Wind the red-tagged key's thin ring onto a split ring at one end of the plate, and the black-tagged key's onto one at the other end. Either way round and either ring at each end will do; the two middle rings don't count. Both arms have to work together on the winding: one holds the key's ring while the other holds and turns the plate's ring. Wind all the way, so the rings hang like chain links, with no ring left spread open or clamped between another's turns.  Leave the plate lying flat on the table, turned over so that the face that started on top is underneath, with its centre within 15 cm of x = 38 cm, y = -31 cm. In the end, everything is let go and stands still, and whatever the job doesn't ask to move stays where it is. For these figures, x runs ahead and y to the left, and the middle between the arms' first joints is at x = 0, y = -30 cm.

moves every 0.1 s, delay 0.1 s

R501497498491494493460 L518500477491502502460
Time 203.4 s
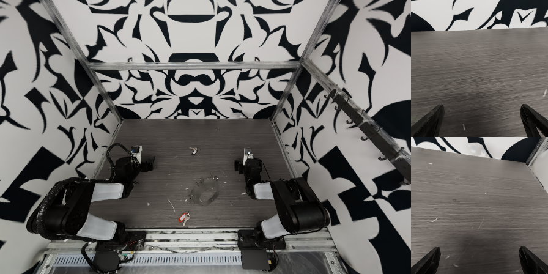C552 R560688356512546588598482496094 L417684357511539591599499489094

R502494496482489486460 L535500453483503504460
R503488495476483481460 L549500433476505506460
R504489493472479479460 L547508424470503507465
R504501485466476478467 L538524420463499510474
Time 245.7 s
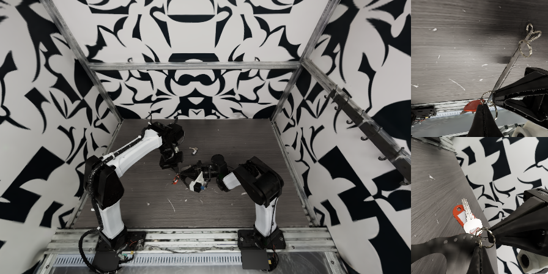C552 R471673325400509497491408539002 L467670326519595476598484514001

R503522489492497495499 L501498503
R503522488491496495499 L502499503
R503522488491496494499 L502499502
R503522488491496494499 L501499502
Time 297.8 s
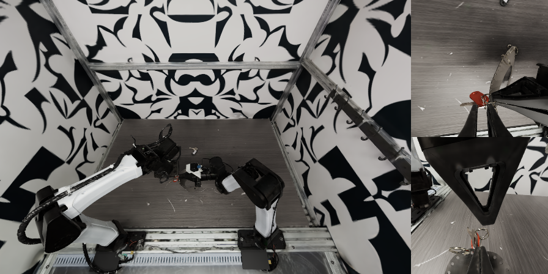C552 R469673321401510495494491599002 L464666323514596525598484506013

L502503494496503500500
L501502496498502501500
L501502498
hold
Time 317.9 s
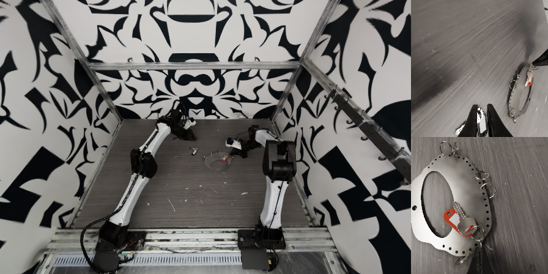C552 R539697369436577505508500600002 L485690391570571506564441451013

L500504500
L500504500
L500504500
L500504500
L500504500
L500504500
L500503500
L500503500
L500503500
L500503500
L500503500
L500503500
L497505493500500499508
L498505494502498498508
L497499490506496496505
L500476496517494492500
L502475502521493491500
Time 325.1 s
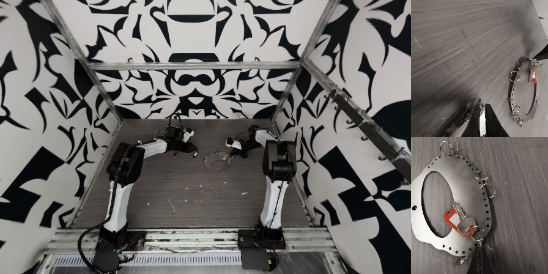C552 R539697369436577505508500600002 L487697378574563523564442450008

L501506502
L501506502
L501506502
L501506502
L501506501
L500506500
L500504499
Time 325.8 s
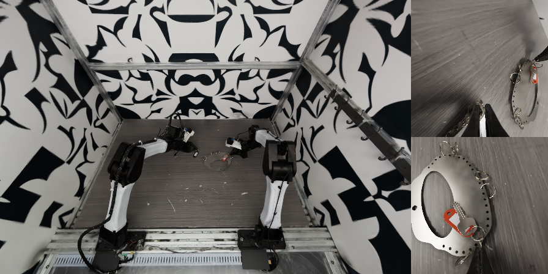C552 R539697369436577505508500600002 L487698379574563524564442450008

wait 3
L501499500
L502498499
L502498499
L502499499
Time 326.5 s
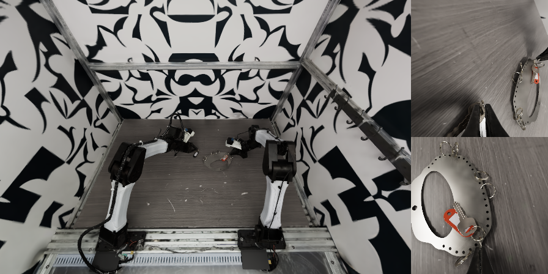C552 R539697369436577505508500600002 L487698379574563523565442450008

L502499500
L501500500
hold
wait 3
L500500500500500500491
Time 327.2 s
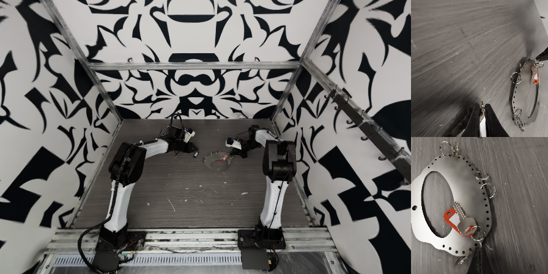C552 R539697369436577505508500600002 L488698378574563523565442450008

L500500500500500500491
hold
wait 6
R500500500500500500514 L498493499
R500500500500500500512 L496485499
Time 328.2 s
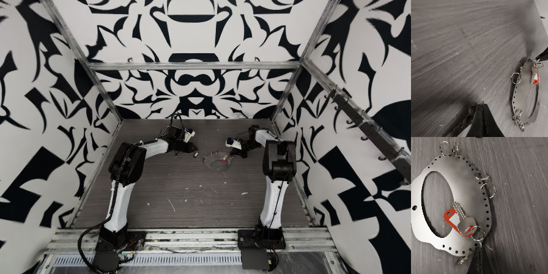C552 R539697369436577505508500600003 L488698379574563523565442450002

R503494500500500500508 L494478498
R506489500 L492471497
R508483500 L484466489500498501498
R510479500 L478462481500497502498
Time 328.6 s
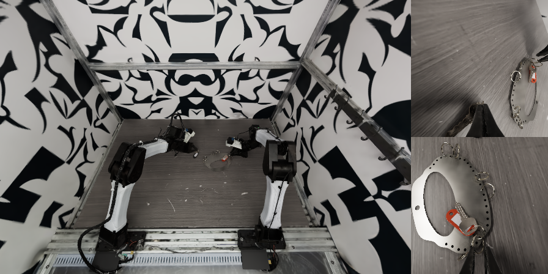C552 R540696369436577505509501600013 L487698378574564522565441452002

R505480497497501497500 L464465468500494504498
R500482495494503494500 L453474459498491506498
R489489492485509487500 L446483453496489508498
R483495488477515480500 L445486453496489508498
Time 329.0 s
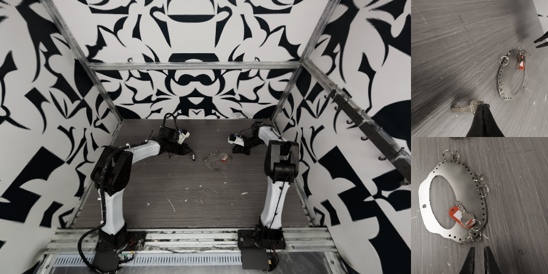C552 R542690370438578505511503599013 L479689367570567524569443456002

R474500486473520475500 L446487453496488508498
R474504484472524471500 L446487452496488509498
R479510483474529468500 L446489450495488509498
R483514484475532465500 L446490449495488509498
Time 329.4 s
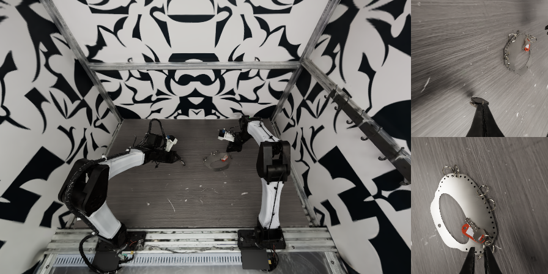C552 R531685368455589497527517595013 L463685352562573529578448466002

R485520484479534463500 L445494447494489509498
R485523484484536462500 L445496445493489509498
R486522483489536460500 L446498444492489510498
R486518486494536460500 L447499441492490510498
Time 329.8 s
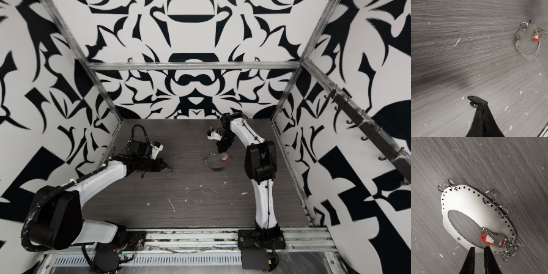C552 R521686364482598491558518579013 L448681338553578535585453477002

R486516490503536461500 L447500439491491510498
R487516489509536462500 L447502437491491510498
R488514488515536463500 L464506451491495508498
R487512493520535465500 L481509465492499506498
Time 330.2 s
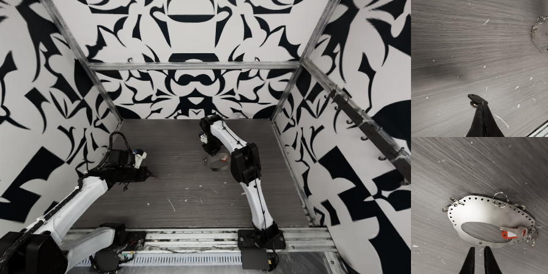C552 R511687359510599494581495558013 L432677325542582539591459489002

R486512496527533468500 L494512478492501503498
R487511497531531470500 L496511484494501502498
R488510498536528475500 L497509487495501502498
R486508501540526478500 L498508487496501501498
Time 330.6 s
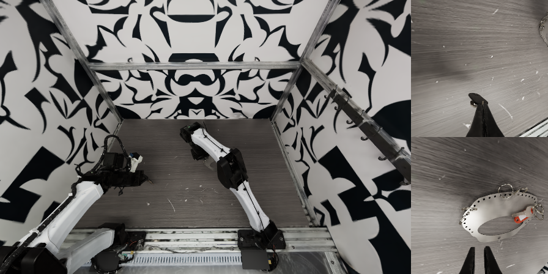C552 R501688355535593510589464528013 L429678320539584536592461492002

R487507503544523483500 L498506490497501501498
R486509505546521485500 L499503493
R491516507538516488500 L499499498
R494522509530511491500 L499498500
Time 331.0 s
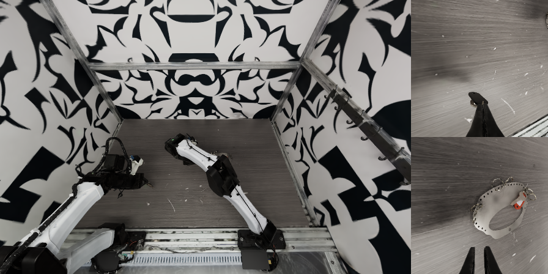C552 R493688352550581532586449494013 L429680317539586532592462492002

R500520511520507492500
R505514512514504493500
R506510511510502493500
R504508510508500494500
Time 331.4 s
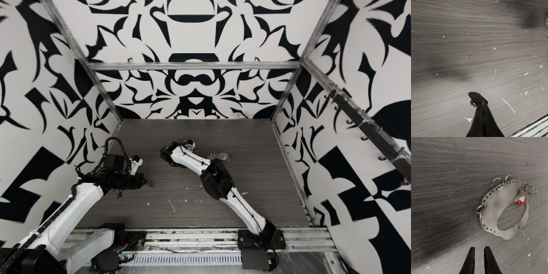C552 R491691351554574539584450479013 L429679317539586533592462492002

R504508509506499494500
R504508508506499493500
R504508507504499494500
R504506505503499495500
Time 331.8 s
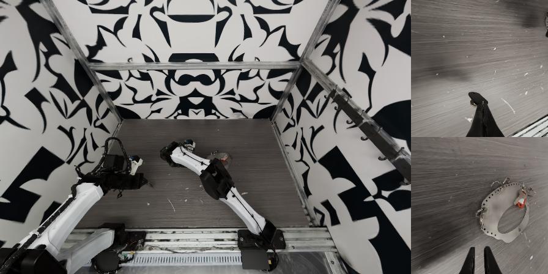C552 R492692353556572542583449477013 L429679317539586533592462492002

R502502503502499497500
R501497502
R501498500
hold
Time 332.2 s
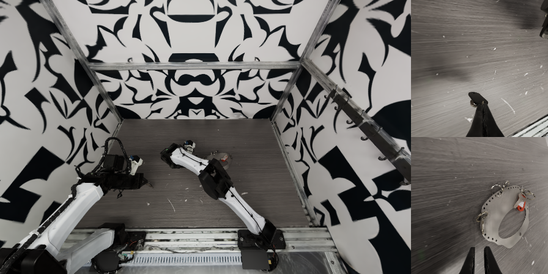C552 R492693354558568544581447476013 L429679317539586533592462492002

hold
hold
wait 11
R503502500504498498500
R505504501508497495500
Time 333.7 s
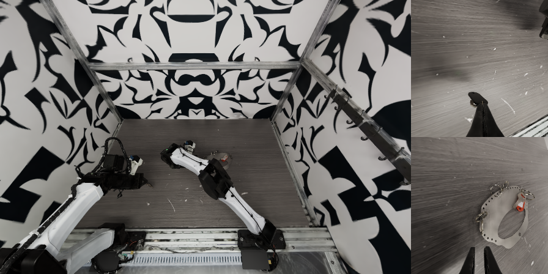C552 R493694354559568544580446476013 L429679317539586533592462492002

R505503503510497495500
R500495509512497499500
R498490511512497501500
R498488511510498502500
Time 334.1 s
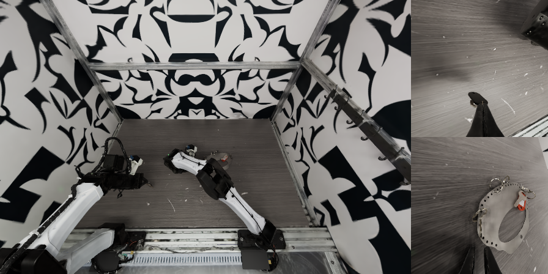C552 R497699352563563546577440476013 L429679317539586533592462492002

R498488512509498502500
R499490512508499503500
R500489510506499502500
R498489508505499502500
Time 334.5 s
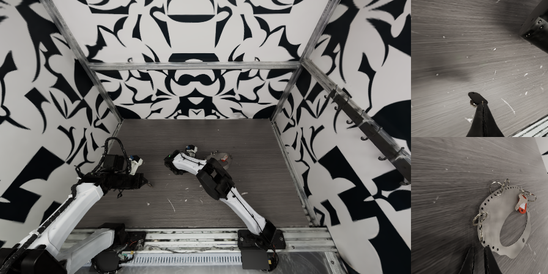C552 R497700354562561549577442475013 L429679317539586533592462492002

R498489508504499502500
R498489507504499501500
R498489507504499501500
R498489507504499501500
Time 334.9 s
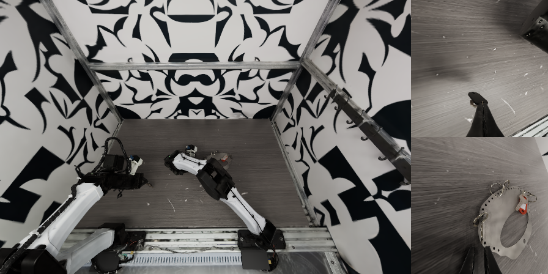C552 R497700354562561550578442475013 L429679317539586533592462492002

R499490506504499501500
R499491505503499501500
R500494503
R501498501
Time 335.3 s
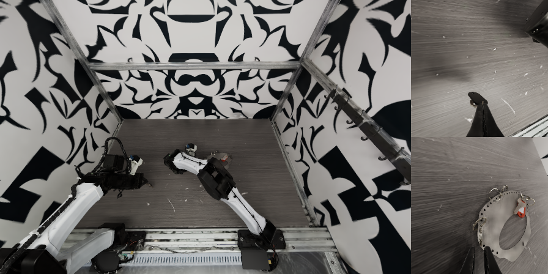C552 R496697355560560553579444473013 L429679317539586533592462492002

R501502500
R501503499
R501503499
R501503499
R501503499
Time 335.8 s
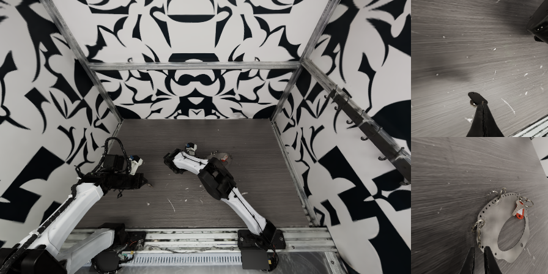C552 R496697356560560553579444473013 L429679317539586533592462492002

R500502500
R500502500
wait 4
R501503501
R502504502
R503505503
R505506504
